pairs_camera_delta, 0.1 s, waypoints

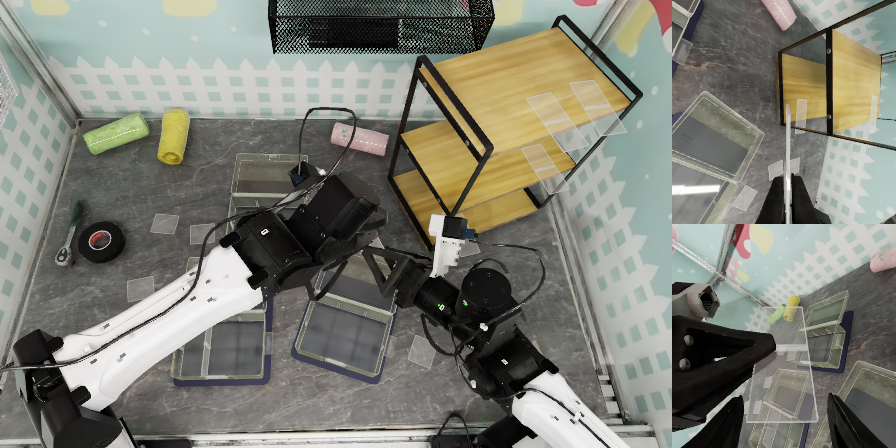R 70 48 693, -70 -53 48, 52 8 85, 60. L 37 2 693, 39 -16 91, 74 -53 -41, 6. Camera 863, 4 -47 -88

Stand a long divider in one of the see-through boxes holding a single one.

R: position x=+5 y=+4 z=-3 rotation rx=+0.3 ry=-0.1 rz=-0.2 grip=+1 | L: position x=+0 y=+1 z=+0 rotation rx=-0.3 ry=+0.1 rz=+0.0 grip=-6
